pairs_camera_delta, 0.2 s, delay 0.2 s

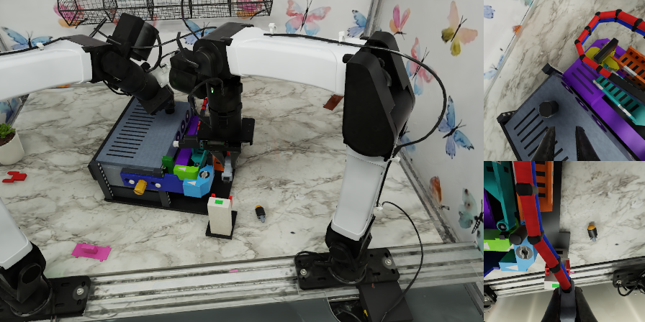R -26 2 701, 2 72 70, 99 5 -9, 14. L -172 -142 810, 28 13 95, 59 76 -28, 22. Camera 685, -1 -69 -72

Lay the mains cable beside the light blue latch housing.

R: position x=-10 y=-6 z=+3 rotation rx=+2.1 ry=+2.9 rz=+3.0 grip=-14
